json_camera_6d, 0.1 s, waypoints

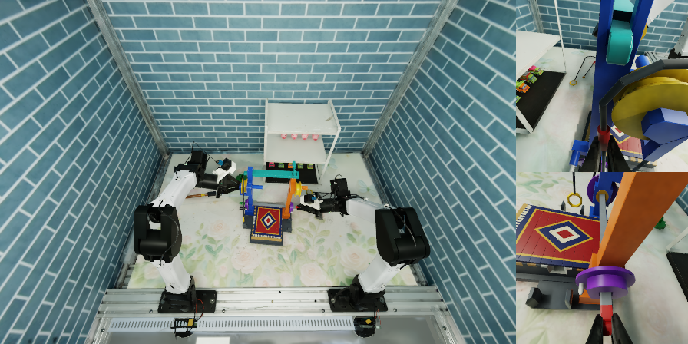R 182 154 919, -85 16 50, 8 -90 42, 10. L -66 54 818, 96 16 24, 6 69 -72, 8. Camera 892, 0 -63 -78
{"right": {"position": [0.182, 0.154, 0.919], "rotation": [-0.517, -0.401, -0.757, 0.081, -0.903, 0.423], "gripper": 0.010}, "left": {"position": [-0.066, 0.054, 0.818], "rotation": [0.283, -0.702, -0.654, 0.064, 0.694, -0.717], "gripper": 0.008}}

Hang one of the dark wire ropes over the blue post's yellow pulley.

{"right": {"position": [0.182, 0.154, 0.919], "rotation": [-0.500, -0.600, -0.624, 0.078, -0.749, 0.658], "gripper": 0.000}, "left": {"position": [-0.066, 0.055, 0.818], "rotation": [0.289, -0.702, -0.651, 0.075, 0.694, -0.716], "gripper": 0.000}}
